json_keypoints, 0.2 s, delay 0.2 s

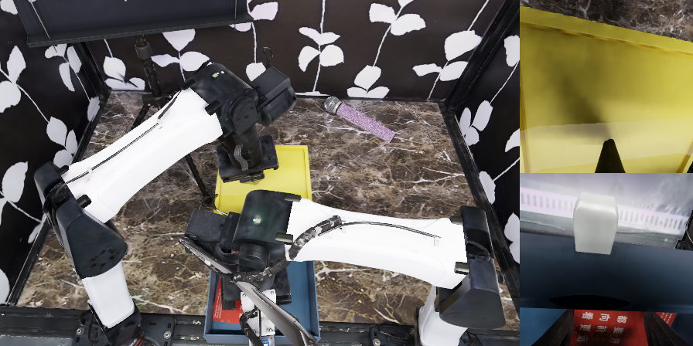R 35 38 169, -16 5 -99, -15 99 8, 64. L 247 47 237, 13 -14 -98, 17 -97 17, 0. Camera -123 23 777, 58 2 -82, 4 -100 1
{"right": {"points": [53.9, 31.9, 287.6, 40.8, -3.2, 166.1, 28.6, 80.0, 172.6]}, "left": {"points": [231.4, 63.8, 354.9, 248.9, 36.8, 238.9, 245.4, 56.3, 235.6]}}

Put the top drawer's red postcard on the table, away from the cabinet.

{"right": {"points": [55.3, 41.8, 290.1, 42.6, 13.2, 166.8, 30.8, 95.7, 177.6]}, "left": {"points": [227.6, 68.5, 330.9, 238.6, 48.1, 212.7, 235.1, 67.7, 210.7]}}
